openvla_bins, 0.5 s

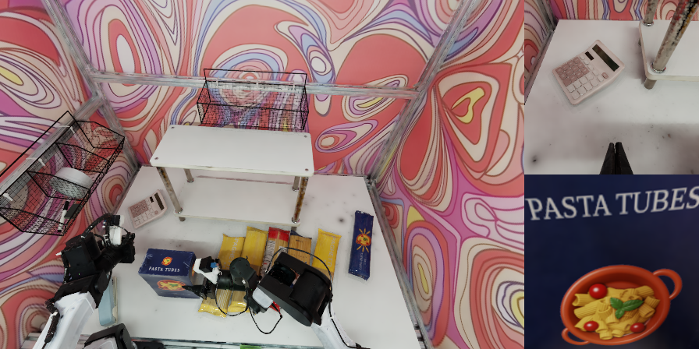R -224 316 742, -99 -5 9, 10 -71 69, 65. L -423 203 774, 3 -27 96, 100 5 -2, 0. Camera 861, 2 -68 -74

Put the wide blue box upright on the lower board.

127 114 115 135 121 138 64 128 128 128 128 128 128 0
